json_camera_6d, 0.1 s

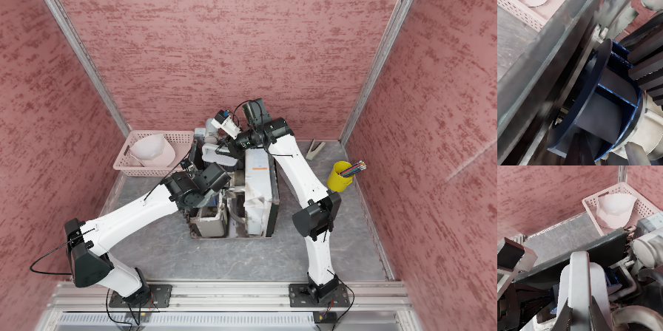R -98 -53 745, -83 24 51, 30 -57 76, 15. L -148 77 776, -8 -4 100, 84 -53 5, 0. Camera 885, 0 -62 -79
{"right": {"position": [-0.098, -0.053, 0.745], "rotation": [-0.472, -0.786, -0.399, 0.301, -0.570, 0.765], "gripper": 0.015}, "left": {"position": [-0.148, 0.077, 0.776], "rotation": [-0.530, -0.844, -0.078, 0.844, -0.535, 0.048], "gripper": 0.000}}

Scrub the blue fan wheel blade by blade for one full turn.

{"right": {"position": [-0.098, -0.053, 0.745], "rotation": [-0.472, -0.786, -0.399, 0.301, -0.570, 0.765], "gripper": 0.000}, "left": {"position": [-0.147, 0.077, 0.788], "rotation": [-0.525, -0.848, -0.079, 0.844, -0.530, 0.081], "gripper": 0.000}}
